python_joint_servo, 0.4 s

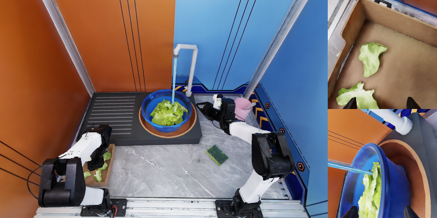R joints 6 101 58 17 -30 48, 479 -171 169, 73 58 -36, 5 -58 -82, 51. L joints 2 81 47 -66 -30 -114, 177 399 81, -16 50 -85, 92 38 5, 55. Camera -121 31 860, 65 1 -76, 1 -100 0
right.servo_j([0.112, 1.760, 1.018, 0.301, -0.518, 0.840])
right.gripper.move(0.051)
left.servo_j([0.031, 1.409, 0.817, -1.144, -0.530, -1.984])
left.gripper.move(0.055)

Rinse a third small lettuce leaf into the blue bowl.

left.servo_j([0.030, 1.411, 0.825, -1.216, -0.550, -2.000])
